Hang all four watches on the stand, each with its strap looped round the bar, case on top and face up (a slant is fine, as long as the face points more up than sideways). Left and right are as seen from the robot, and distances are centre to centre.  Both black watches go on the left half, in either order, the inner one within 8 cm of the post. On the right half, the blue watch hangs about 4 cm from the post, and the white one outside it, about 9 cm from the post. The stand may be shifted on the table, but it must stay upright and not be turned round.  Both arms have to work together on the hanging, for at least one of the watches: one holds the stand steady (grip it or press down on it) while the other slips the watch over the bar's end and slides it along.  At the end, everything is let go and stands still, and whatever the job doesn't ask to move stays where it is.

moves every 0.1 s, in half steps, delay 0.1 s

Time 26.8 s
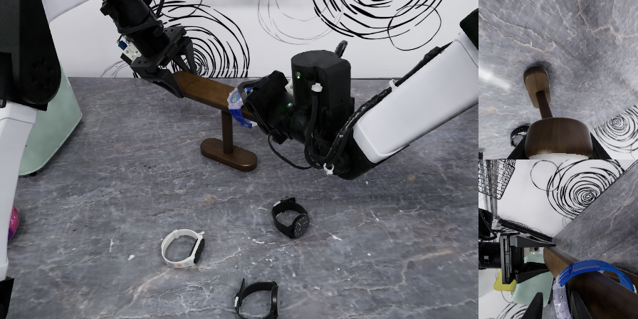C540 R500591401447517583545589510026 L475600421546588509551465579046

R502504500487504491500
R502506502476508482500
R506506501466512475500
R514504495460514472500
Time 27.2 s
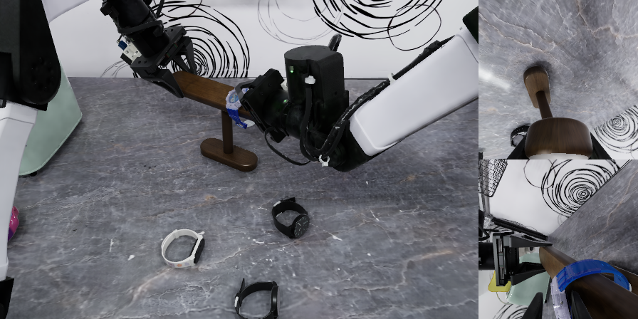C540 R499592402448524582549587505026 L475600421546588509551465579046

R521508490457516470500
R534516479462516474500
R543520468470512477500
R554512455479510484500
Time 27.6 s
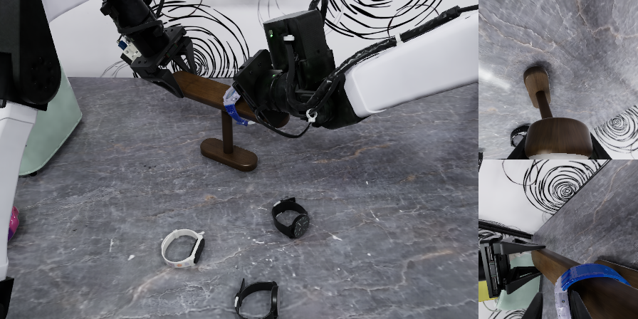C540 R499590402455541579557581490026 L475600421546588509551465579046

R559494453487508489500
R553490449495500488500
R547492448501492484500
R526502436508478477509
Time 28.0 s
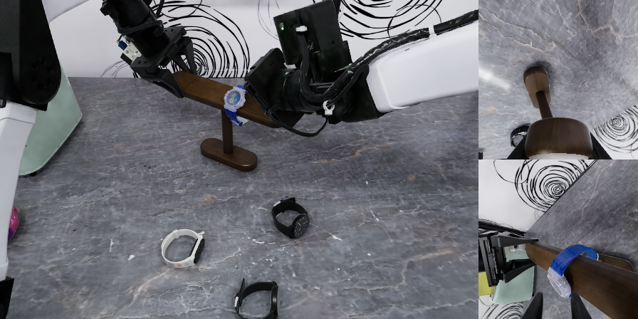C540 R504587396457545578560579487026 L475600421546588509551465579046

R509508426513468471509
R493514425517462469511
R481516426521458470507
R478520436523456470510
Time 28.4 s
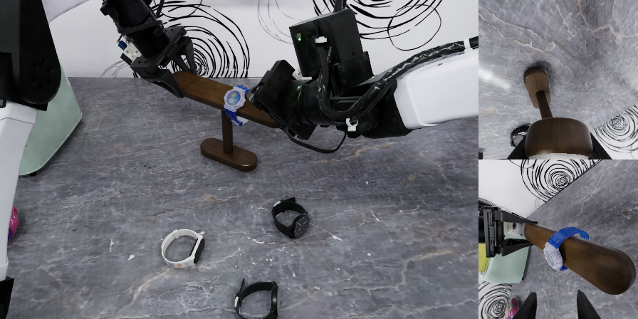C540 R505588387452546575570572501038 L475600421546588509551465579046

R481522446527456472507
R484524456529456472509
R484526460531454473506
R482528460530452475509
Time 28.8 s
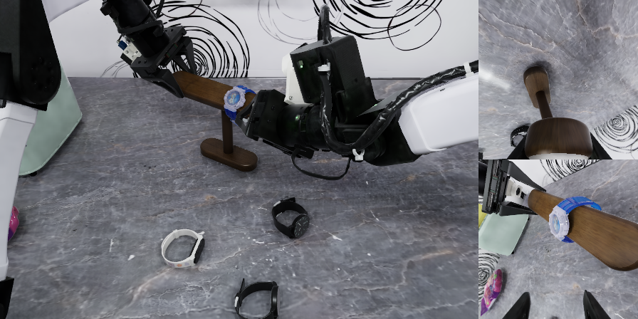C540 R502594380444546569577559523050 L475600421546588509551465579046

R480536456530452475507
R478550450526452474510
R477560444527452472507
R474562433525450472510
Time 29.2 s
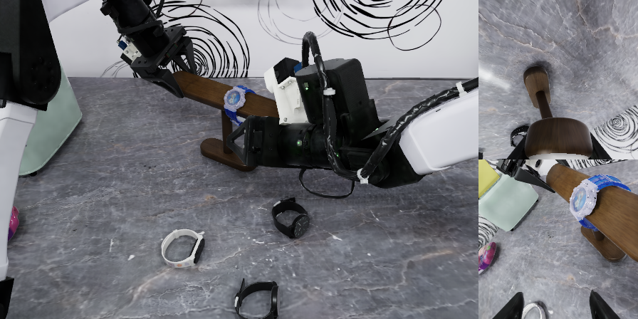C540 R500600375435545561576545547062 L475600421546588509551465579046

R472558429526450474507
R473556425526452474500
R475558425526452476500
R480560428526454476500
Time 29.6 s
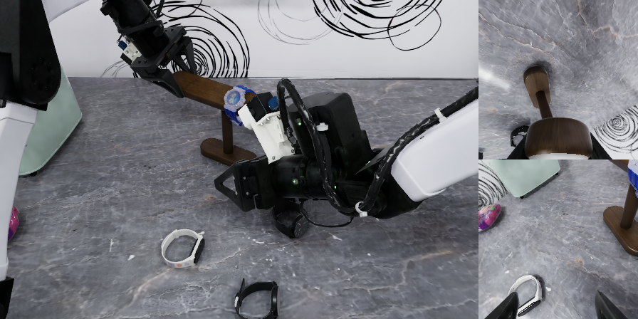C540 R495609365428548550567529569069 L475600421546588509551465579046

R488556437524458478500
R494542451520466484500
R498532460517470486500
R499530464515474487500
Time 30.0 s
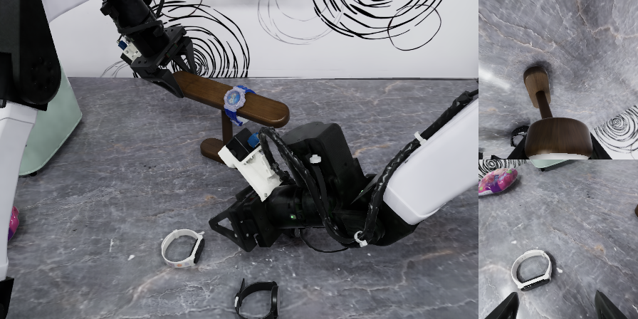C540 R492617356424551541554514583069 L475600421546588509551465579046

R501532464511476487500
R503534464507480489500
R505530470505482490500
R505528472505484490500
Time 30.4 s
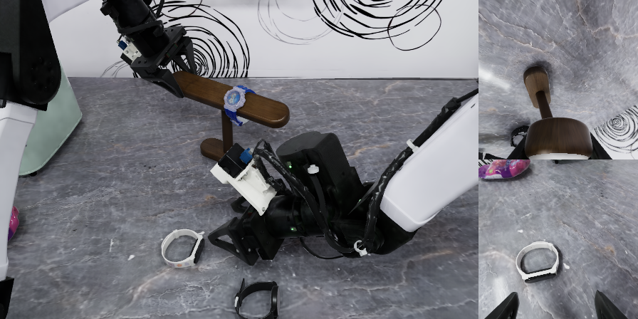C540 R491619353423552537546505589070 L475600421546588509551465579046

R505526472503486492500
R505526470503486492500
R507528468501488492500
R506524474501490492500
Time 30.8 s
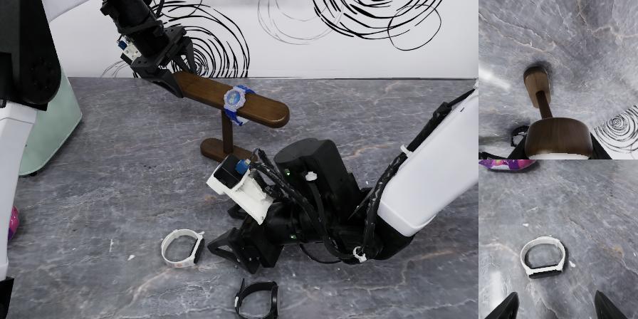C540 R490621351422553534541501591070 L475600421546588509551465579046

R508520479499492494500
R509516485496496496500
R509514487496496496500
R509514485494496495500
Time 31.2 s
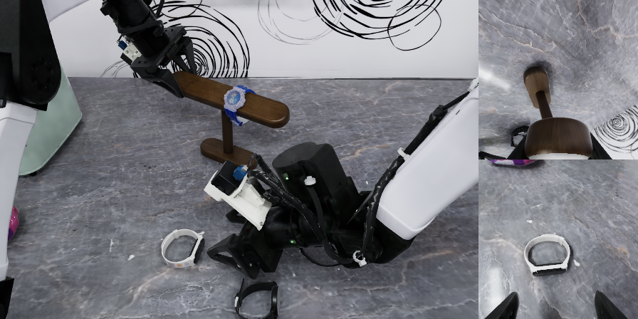C540 R490622350422553533538499592070 L475600421546588509551465579046

R509516485494498495500
R511514487494498495500
R509512489
R505506494
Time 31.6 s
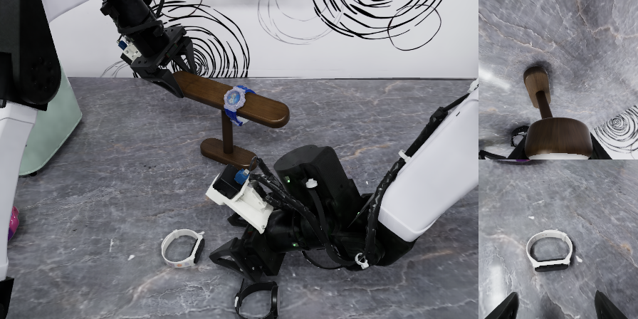C540 R491624349422554532538500593070 L475600421546588509551465579046

R502502496
hold
hold
hold
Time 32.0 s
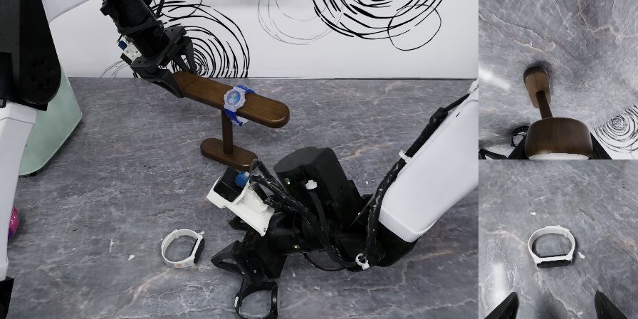C540 R491625348423556531537500593070 L475600421546588509551465579046

R500496502
R498496502
R498496502
R498496502
R498496502
R498496502
R480506500502498502500
R462516499502496500500
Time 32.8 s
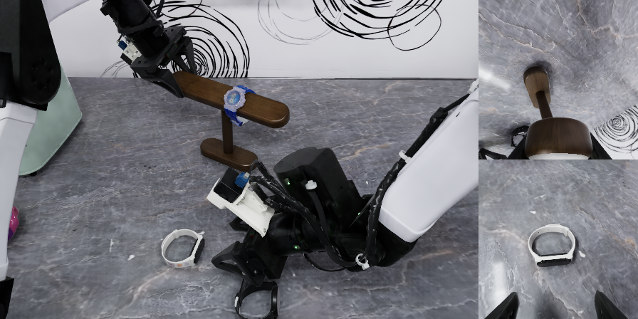C540 R491625348423556530537501593070 L475600421546588509551465579046

R462516501
R461518512
R466512523504502502500
R466514525
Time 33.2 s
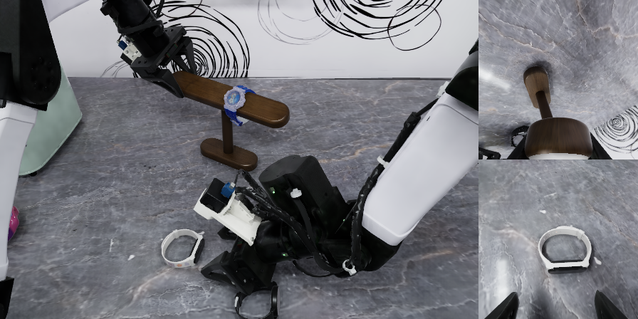C540 R487628346422557526533501594070 L475600421546588509551465579046

R472510520
R476508518
R478508516
R478510518502504502500
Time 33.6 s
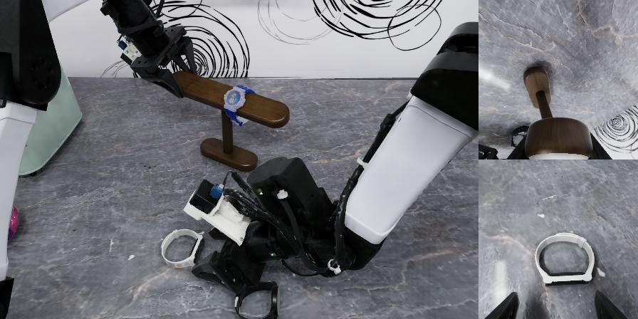C540 R483630347422557526532500595070 L475600421546588509551465579046

R478512518
R478512518502506502500
R480510516502506502500
R487508515502506502500
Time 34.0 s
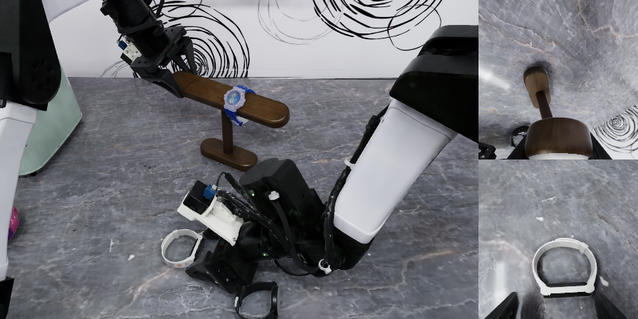C540 R481631348422557526532501595070 L475600421546588509551465579046

R491504513502506502500
R493504513502504502495
R493504513502504502495
R495506512502504500490
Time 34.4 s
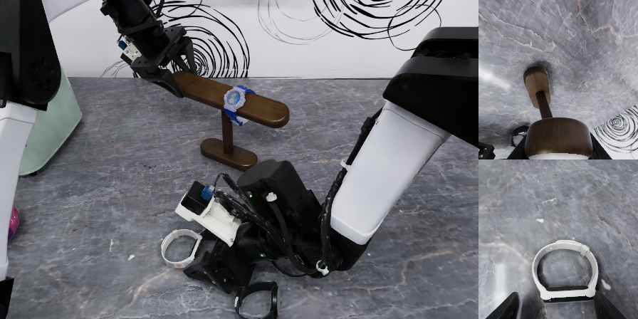C540 R480631349421556526532501595067 L475600421546588509551465579046

R497504512502504500490
R497502508500504500490
R497500506500502502490
R500500502500502500490
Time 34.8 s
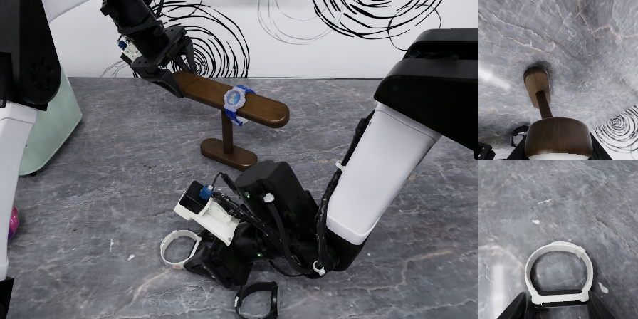C540 R479632350422556528534500594053 L475600421546588509551465579046

R502500500500500500490
R502502500500500500490
R502502498500500500490
R502502498500500500495
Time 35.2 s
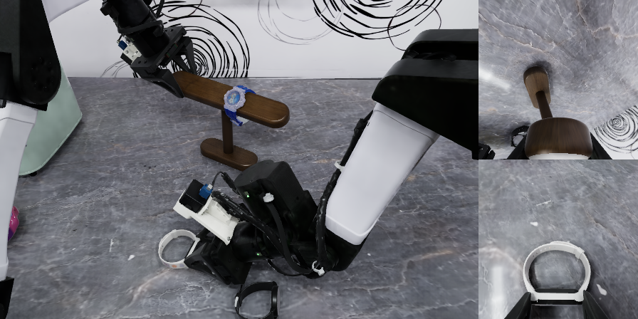C540 R479631350422555528534500594046 L475600421546588509551465579046

R502502498500500500495
R502502498500500500495
R502502498500500498505
R502502498
R502502498
R502502498
R502502498
R502502498
R502502498
R502502496
R502502498
R502502498
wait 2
R506478497
R513452493
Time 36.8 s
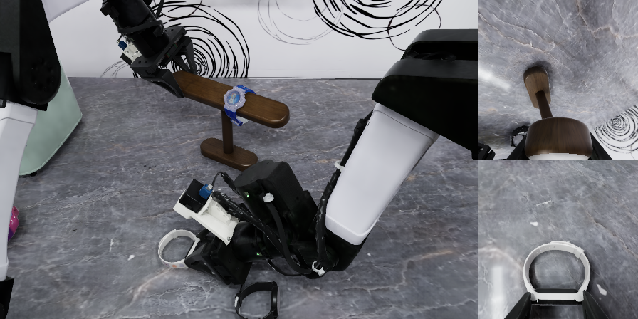C540 R479632350422555528534500594046 L475600421546588509551465579046

R522444504497506488500
R524444518496512478500
R537460539491518465500
R551474555490522455500
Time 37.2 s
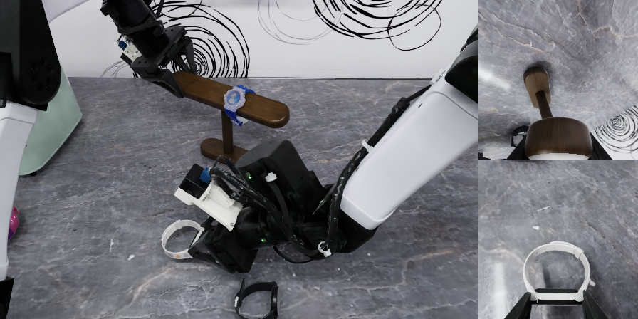C540 R482623350426560529536499593046 L475600421546588509551465579046

R569480560489526449500
R581480560487526447500
R567486538490518459500
R569478532490516461500
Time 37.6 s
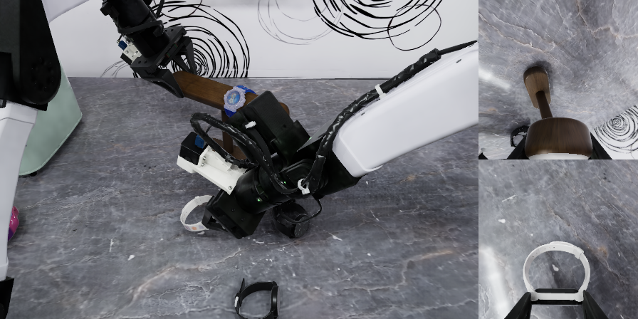C540 R488619360444575534547495588046 L475600421546588509551465579046

R573470533490518459500
R557464533493516467500
R561456538495516467500
R573464533491518463500
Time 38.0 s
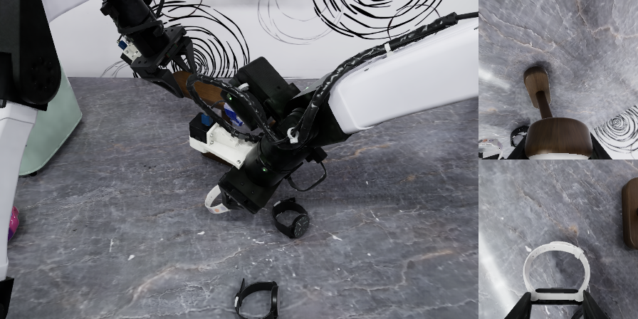C540 R496615365461585535553490584046 L475600421546588509551465579046

R568472526491516467500
R572472531491516463500
R578478529488516459500
R570484524487514463500
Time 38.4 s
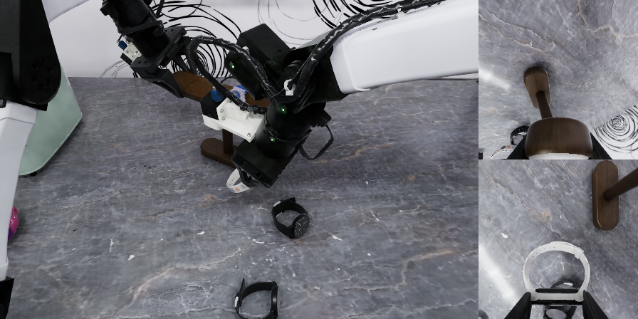C540 R505608370476591535557484580046 L475600421546588509551465579046

R580472529488518459500
R590466530486520455500
R595450539487522449500
R601442541487524447500
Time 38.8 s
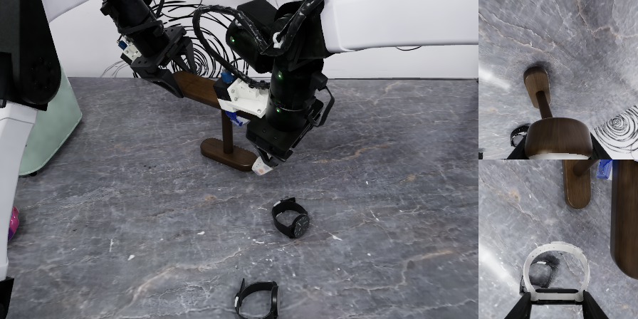C540 R514602377496595532561477576046 L475600421546588509551465579046

R588446528486520451500
R575454517486516457500
R556476501487510467500
R543492492490508477500
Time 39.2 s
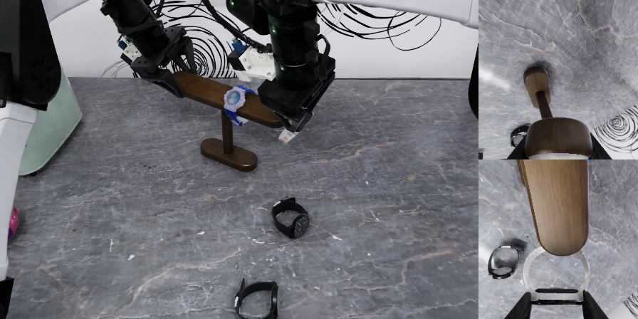C540 R522593384516594530562467571046 L475600421546588509551465579046

R533502489491506485500
R525502494495506489500
R518502498497506492500
R516502501499506494500
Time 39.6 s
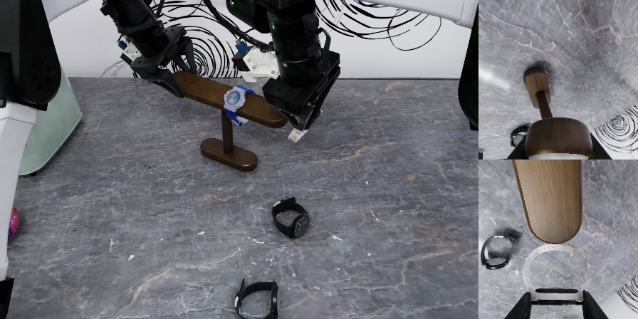C540 R525592383521594527561466571046 L475600421546588509551465579046

R512502501498504496500
R508500503
R504498502
hold
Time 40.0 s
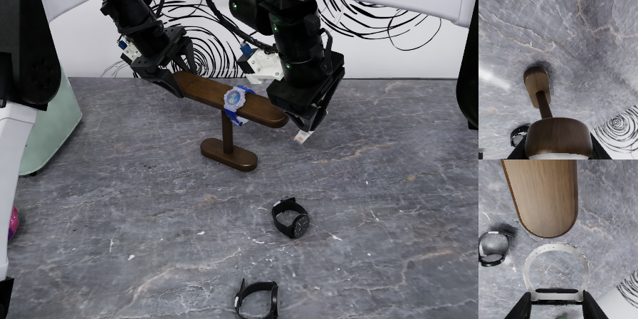C540 R527593383524594526562465571046 L475600421546588509551465579046

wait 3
R493502505504496504500
R489502511505490511500
R485502515505488511500
R481502514505486511500
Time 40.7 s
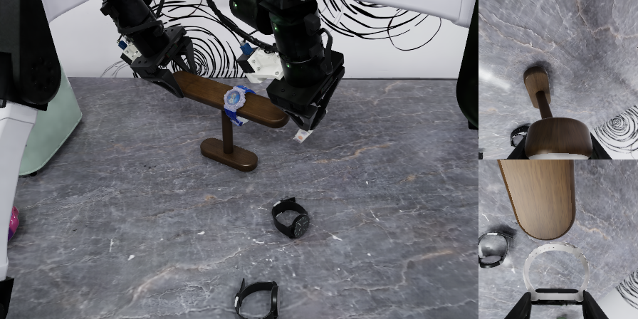C540 R527593384523594527561465571046 L475600421546588509551465579046

R475496514503486508500
R471496511501486508500
R467496513501488508500
R465498515499488506500
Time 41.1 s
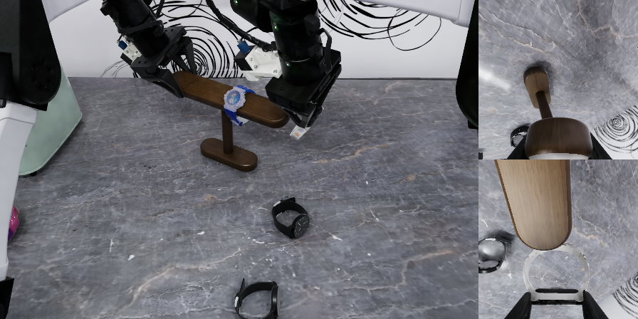C540 R526593386521593529559464572046 L475600421546588509551465579046

R463502515499486506500
R463504513498486504500
R463504509498486504500
R461502508498484504500
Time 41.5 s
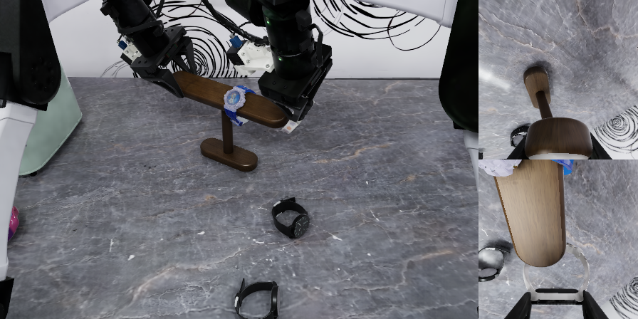C540 R523592390519593531557464574046 L475600421546588509551465579046

R461502507496484504500
R459500508496486504500
R457500508498486504500
R459502506498488504500
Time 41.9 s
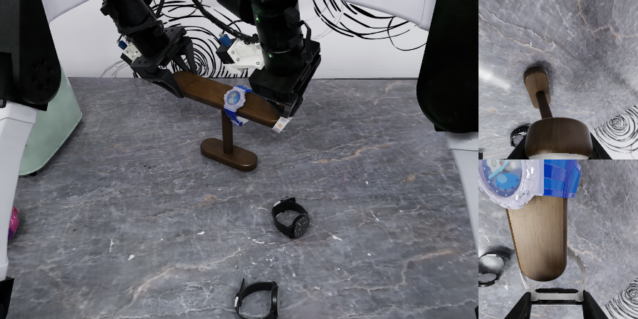C540 R519592393518593531554464576046 L475600421546588509551465579046

R468502501498488504500
R472502503498490504500
R472502503498492504500
R469502505497494506500
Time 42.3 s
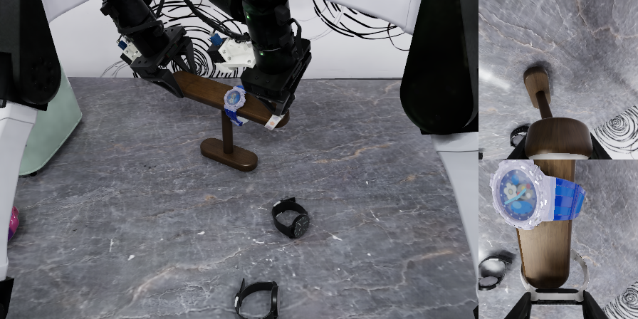C540 R516592394517593531552464578046 L474600421546588509551465579046

R466504503499498506500
R466504501499502506500
R468504499499502506500
R476504498
